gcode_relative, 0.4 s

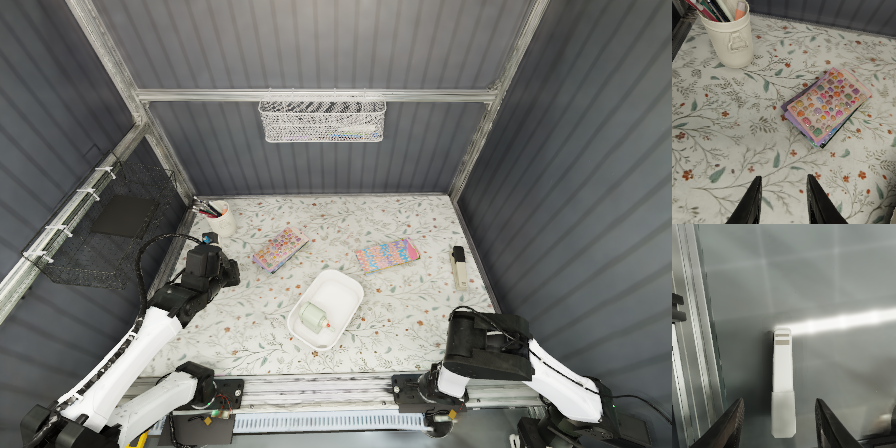R -151 -492 74, -41 8 -91, 15 99 2, 52. L 294 253 184, 76 1 -65, 10 -99 10, 29. Camera -126 -47 876, 64 -1 -77, -2 -100 0

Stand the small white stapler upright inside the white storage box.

T1 G91 G1 X-5.3 Y0.4 Z-24.1 A-0.1 B0.0 C0.0 S51.7
T2 G91 G1 X0.0 Y0.0 Z0.0 A0.0 B0.0 C0.0 S30.1
